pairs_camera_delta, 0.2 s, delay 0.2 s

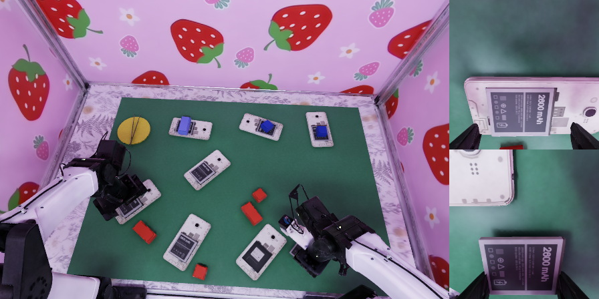R 233 288 728, 1 48 87, 69 -64 35, 63. L -287 158 790, 1 46 89, 76 -59 29, 85. Camera 805, 0 -48 -88

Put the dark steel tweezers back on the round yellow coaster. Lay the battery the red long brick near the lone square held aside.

R: position x=+4 y=+13 z=+6 rotation rx=-2.1 ry=+1.0 rz=-0.5 grip=+19 | L: position x=+1 y=+12 z=+15 rotation rx=-1.6 ry=+0.3 rz=+0.4 grip=-1
